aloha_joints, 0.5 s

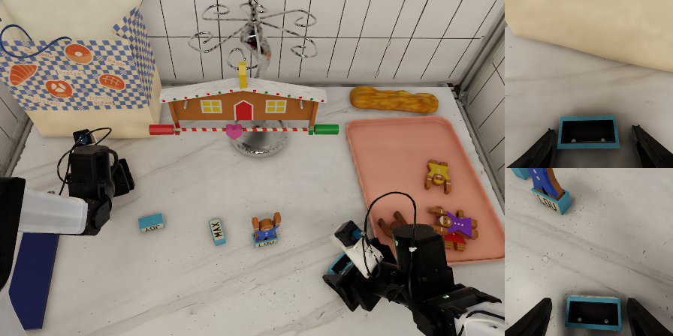R joints 16 68 14 5 -21 -22, 239 -173 27, 49 52 -70, 71 -70 -2, 74. L joints -3 114 47 28 -19 -14, 461 330 13, 75 27 -60, 33 -94 -1, 73. Camera 4 5 714, 56 -1 -83, -1 -100 1
[-0.059, 1.988, 0.815, 0.486, -0.328, -0.243, 0.78, 0.272, 1.195, 0.249, 0.092, -0.374, -0.377, 0.79]

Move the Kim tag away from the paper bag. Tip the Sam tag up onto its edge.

[-0.046, 1.991, 0.811, 0.512, -0.310, -0.225, 0.77, 0.272, 1.208, 0.232, 0.112, -0.341, -0.365, 0.79]
